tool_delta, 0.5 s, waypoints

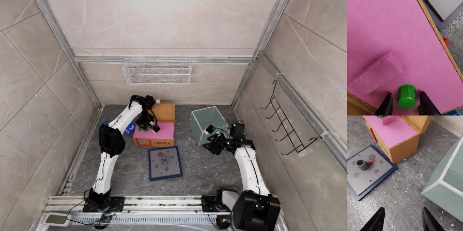R 192 705 401, -61 65 46, 61 1 79, 50. L -170 777 550, 0 100 1, -62 1 -79, 36. Camera 905, 1 76 65, 100 -1 0

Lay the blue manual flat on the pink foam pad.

R500500500500500500499 L499501486500501498501
